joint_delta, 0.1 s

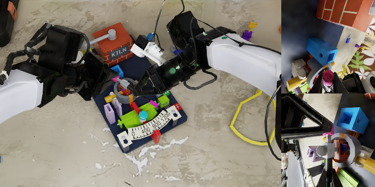R joints 24 119 87 -41 -50 -6, 339 1 87, -17 77 -61, 55 -44 -71, 11. L joints -23 101 61 -9 24 -78, 381 67 90, 38 -61 -70, 55 -45 70, 18. Camera 11 17 709, 46 -3 -89, -3 -100 2

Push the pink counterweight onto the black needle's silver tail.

R501498501525495504489 L487502498491528494482
